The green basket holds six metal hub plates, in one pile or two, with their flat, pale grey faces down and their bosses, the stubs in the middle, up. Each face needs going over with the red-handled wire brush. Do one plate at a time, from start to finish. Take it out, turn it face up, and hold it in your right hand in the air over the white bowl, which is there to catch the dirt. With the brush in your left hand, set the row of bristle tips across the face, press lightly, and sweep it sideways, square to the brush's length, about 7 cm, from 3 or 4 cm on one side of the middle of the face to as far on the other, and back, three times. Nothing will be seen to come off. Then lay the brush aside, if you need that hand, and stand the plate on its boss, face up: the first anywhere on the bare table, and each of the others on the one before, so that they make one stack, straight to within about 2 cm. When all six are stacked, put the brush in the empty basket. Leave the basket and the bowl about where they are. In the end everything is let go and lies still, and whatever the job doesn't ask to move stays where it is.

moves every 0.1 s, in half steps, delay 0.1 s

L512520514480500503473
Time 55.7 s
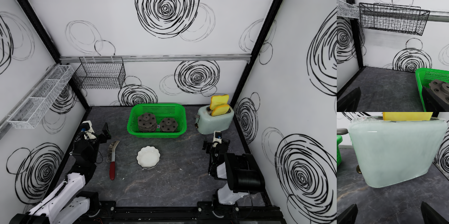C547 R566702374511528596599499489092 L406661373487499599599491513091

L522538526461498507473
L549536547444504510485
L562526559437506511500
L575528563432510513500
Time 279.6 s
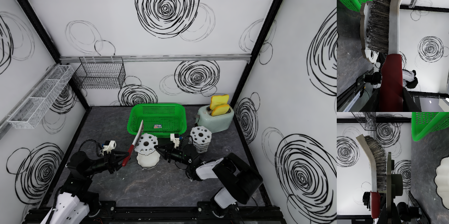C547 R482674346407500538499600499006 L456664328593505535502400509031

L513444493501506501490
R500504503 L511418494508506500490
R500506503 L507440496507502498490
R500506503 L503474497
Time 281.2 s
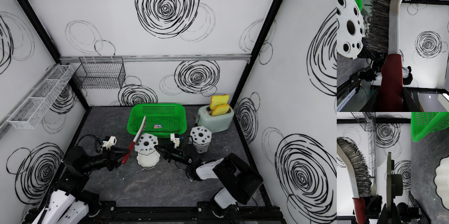C547 R482674346408500538499600499006 L459653326595505531503400507031

hold
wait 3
R524500501 L507504518519504512490
R548498502499500499495 L514510535535508525490
R579494504499502499495 L520518563549514539490
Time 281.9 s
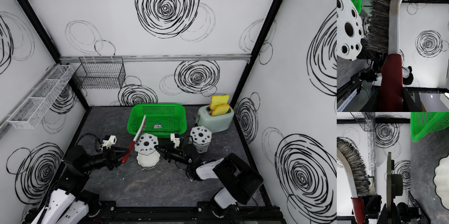C547 R484674347408500539499600499006 L460653329595507531507400501031

R596496503499504499495 L522526579555518547490
R599500501497504497495 L522528587558522552490
R596506498494502497495 L523530586559528557490
R596512498491500497495 L520536586558530558490
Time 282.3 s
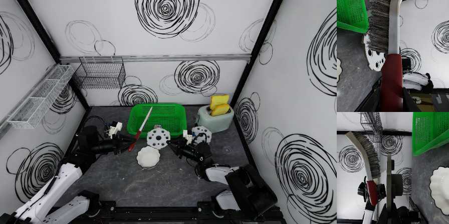C547 R502669352412497548498600503006 L464657346593525527531407478031

R595514499491500497495 L515536586557532560490
R595516502490502499495 L510546587549536561490
R593518501490502499495 L508554585542538563490
R595520502489504500495 L500564583535540564490
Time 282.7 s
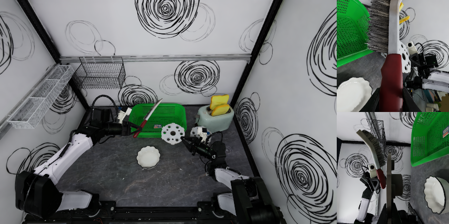C547 R520667356417496556499600505006 L466660366586544525550430449031

R593518504490506499495 L492568581530542564490
R592520508490508499495 L486574581527542564490
R594524515489510500495 L483580581524542565490
R597532523489514500495 L481588578525542563490
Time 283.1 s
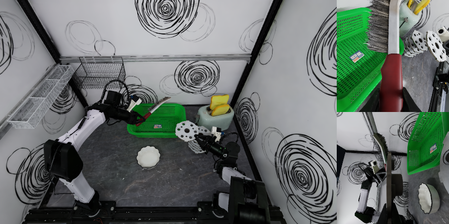C547 R538668358423497564500600505006 L466667386573565522557460428031

R598532530489520500495 L479592580524542562490
R583532529489518500495 L483596573523540557490
R569534527487516502495 L486596570521538553490
R539532518489508503495 L491584547512530539490
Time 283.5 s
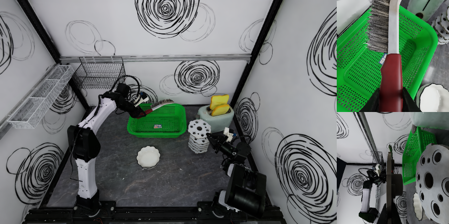C547 R552670363432499573501600503006 L463677403558578525552488415031

R517528508490504504495 L499572530506522528490
R503522503490500504495 L504548501497514514490
R500518500492498503495 L507528487493508507490
R500520500490498504495 L508516480490506502490
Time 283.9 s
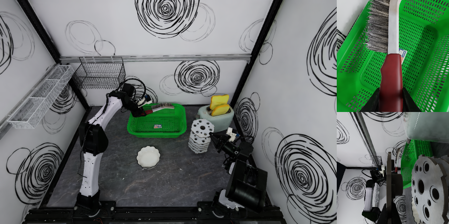C547 R555672364434500575502600502006 L461686412549583527544503410031

R500520500490498504495 L509514479489504500490
R500520500490498504495 L511516477487502499490
R500518500490498504495 L511522477487502499490
R500514500493500504495 L509520479487502499490
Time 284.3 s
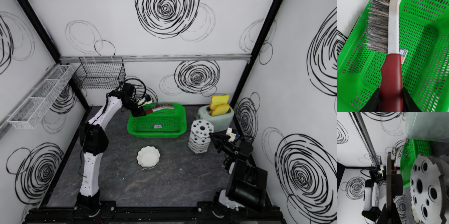C547 R555673364434501575501600500006 L462686411548584526542504409031

R503508500 L508518483489500497490
R503504500 L504518487490500499490
L503512491491500497490
L503506494
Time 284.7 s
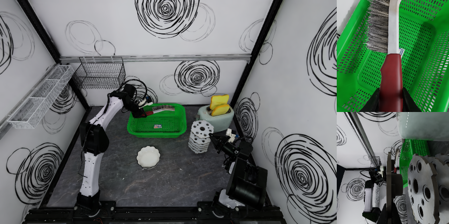C547 R555674364434501575500600498006 L462688409548585523541501409031

L503500497
L501494499
L501492501
L500492503
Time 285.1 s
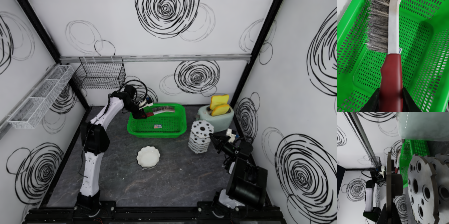C547 R556674364434501575499600498006 L463689409549585521541498409031

L500492503
L500494503
L500494503
L500494503
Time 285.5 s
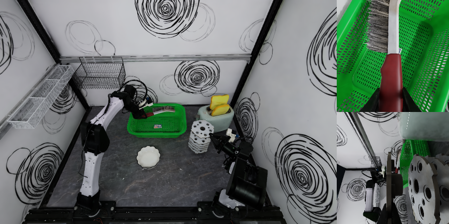C547 R556674364434501575500600498006 L463689408549585521541498409031

L500494503
L500494503
L500494503
L500494503
L500494503
L500494503
L501496501
hold
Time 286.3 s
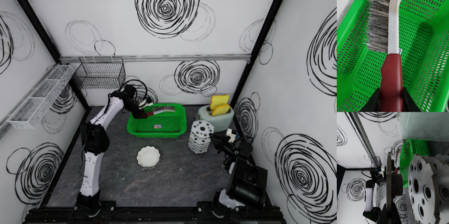C547 R555674364434501575500600498006 L463688409549585521541499409031

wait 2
R499504499501500499495
R499508499506500497495
R500520497
R500526497
R500526497503498500495
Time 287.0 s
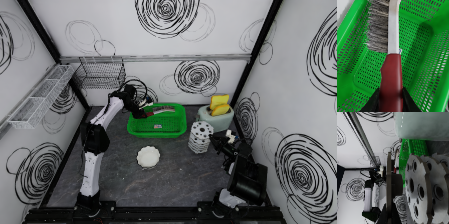C547 R555678364434501575499600497006 L463688409549585521541499409031

R500522497501498501495
R498520496499498504495
R497520494496498504495
R497516494494498506495
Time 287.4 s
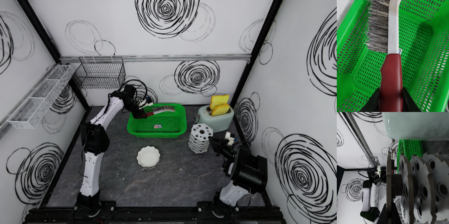C547 R556681364434500575499600498006 L463688409549585521541499409031

R497516494492498506495
R497508497496500504514
R499502499499500501508
R499502499499500501517 L503514511506500500490
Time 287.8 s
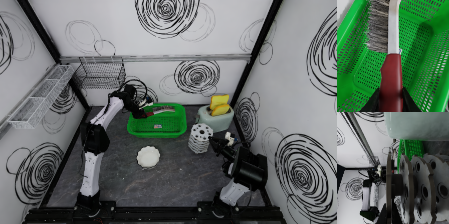C547 R556680364434499575500600502015 L463688409549585521541499409031

R499510499494500503510 L506528522510500498490
R499512499492500506507 L508560527510498498490
R499516499489500506500 L506580525510498498490
R499516499489500506500 L505598521507498498490
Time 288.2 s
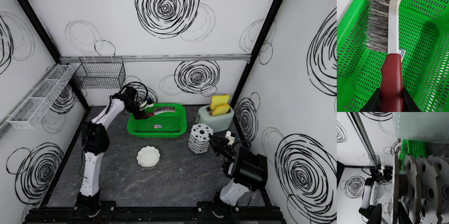C547 R556680363434498575501600504024 L464697411549584523541500409031

R499518499489500506500 L506602520507500498490
R499516499489500506500 L505594515507500498490
R499516499489500506500 L503594508503500500490
R499514499492500506500 L500590500497500503490
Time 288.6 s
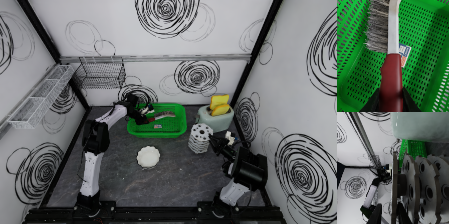C547 R556681363434499575500600501024 L464709412550583525541502409031

R499508499 L497582492493500504490
R517506485496506502500 L497560492493498504490
R536508471494512503500 L497542492494498503490
R554504461490518504500 L497532494496498502518
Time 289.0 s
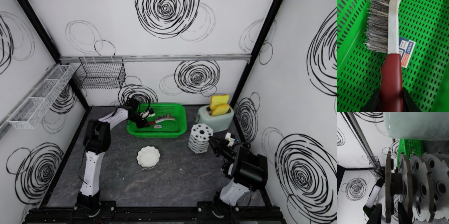C547 R558682362437500578497600498024 L464715412550583524541501409031

R557498455490520504500 L496532493494498503518
R539482462490514504500 L492512479489500506516
R519478468489508503500 L486492462482500507500
R504462479494504497500 L482444449479500508500
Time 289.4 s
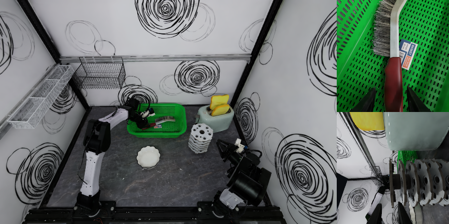C547 R567679356447502585497600496024 L464716411550583524541501409047

R503452486500502492500 L479394444483500506500
R504468496 L478350445492500503500
R507486501 L475324443
R506504503494498503500 L479342452503500500500
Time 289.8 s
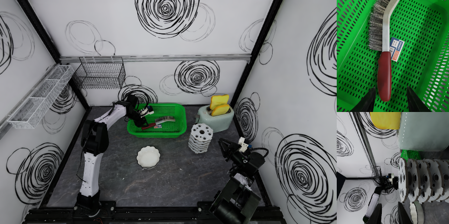C547 R566673354449503586501600497024 L462698407549585521542498409047

R504500504 L484376459503500500500
R504494504 L485438466
R503490503 L487478473493500504500
R503488503 L488498478493500504500
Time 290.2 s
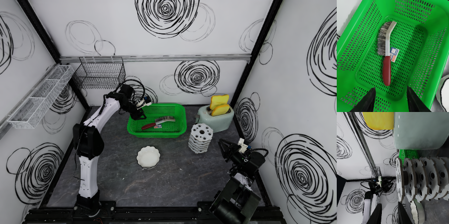C547 R567674354448504586499600494024 L462683404550583525542502409047

R501492501 L490500482493500504500
R501494501 L490498485
L490498485
L491496489
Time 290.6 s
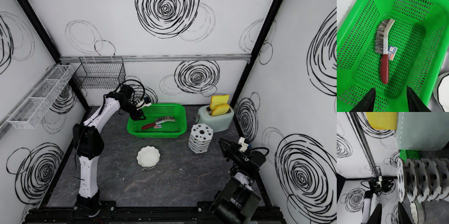C547 R567673354448504585501600496024 L461683403550584523542500409047

L493494493
L494492497
L496492502
L497492503
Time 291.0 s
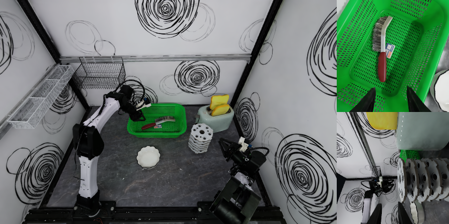C547 R567673354448504585501600496024 L461683401549585521541498409047

L496496504
L496498504
L497496503
L499496504
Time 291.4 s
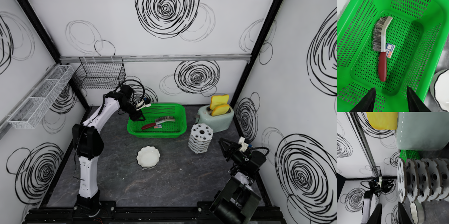C547 R567673354448504585501600496024 L461683401549585521541499409047

L499498504
hold
hold
hold
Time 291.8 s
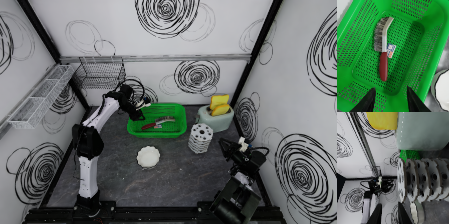C547 R567673354448504585501600496024 L460682402549585522542500409047

hold
hold
hold
hold
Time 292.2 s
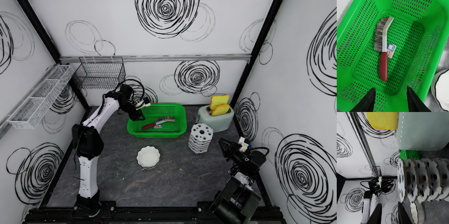C547 R567673354448504585501600496024 L460682402549585522542500409047

hold
hold
hold
hold
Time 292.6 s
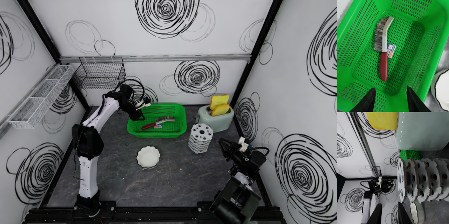C547 R567673354448504585501600496024 L460682402549585522542500409047

hold
hold
hold
hold
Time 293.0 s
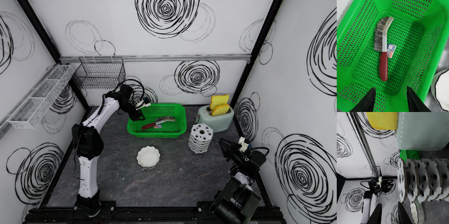C547 R567673354448504585501600496024 L460682402549585522542500409047

done
